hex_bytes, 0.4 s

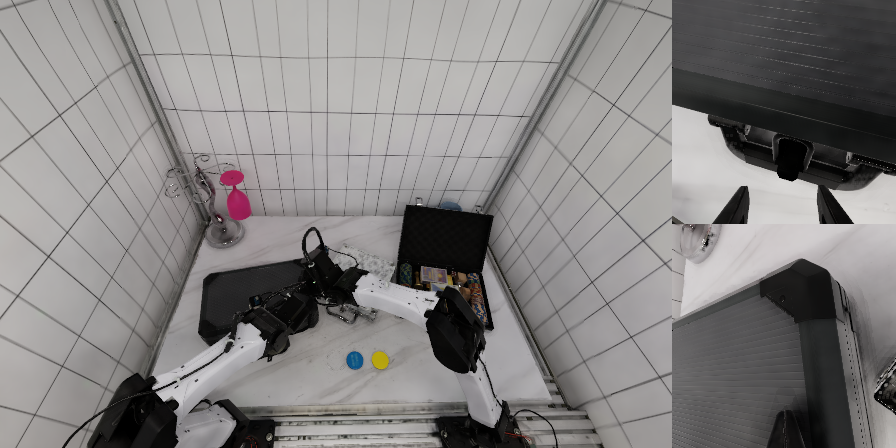R -82 763 462, -52 73 45, 84 54 9, 0. L -181 790 297, -33 89 31, 88 16 45, 43. Camera 877, 2 73 68, 100 -2 0

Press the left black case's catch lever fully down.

800800800800800800FFF7FE8037FE7FC802808FFF
